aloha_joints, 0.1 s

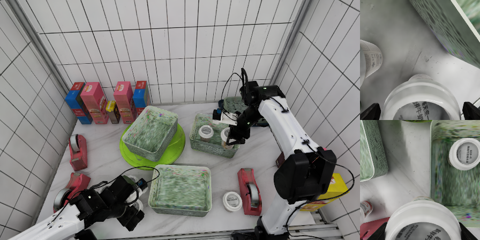R joints 3 101 102 -83 -19 -65, 340 -227 207, 9 34 -94, 94 -34 -3, 71. L joints -47 53 31 -49 -1 -2, 130 168 64, 22 -23 -95, -71 -70 0, 91. Camera -94 -15 818, 66 -2 -75, -6 -100 -2
[-0.820, 0.916, 0.536, -0.862, -0.020, -0.035, 0.99, 0.060, 1.765, 1.777, -1.448, -0.336, -1.138, 0.76]

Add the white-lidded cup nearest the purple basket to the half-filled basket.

[-0.809, 0.925, 0.536, -0.853, -0.012, -0.016, 1.00, 0.028, 1.911, 1.974, -1.464, -0.316, -1.059, 0.65]
